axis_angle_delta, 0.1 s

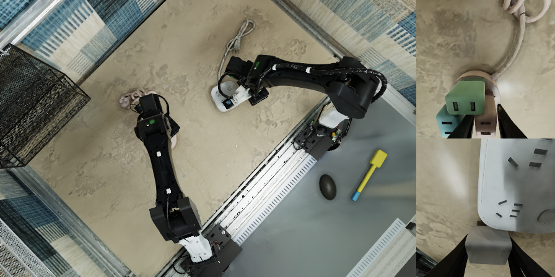R 268 -219 29, -3 0 -100, 97 -25 -2, 54. L 388 98 60, 5 0 -100, -6 -100 -1, 34. Camera 212 63 1011, 6 -6 -100, -73 -68 0

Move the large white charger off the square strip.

right position: -0.3 1.1 4.5; rotation: 0.14 -0.50 0.85 1.9; gripper: 1.3
left position: -0.2 0.1 2.2; rotation: 0.47 0.88 -0.02 0.2; gripper: 4.1
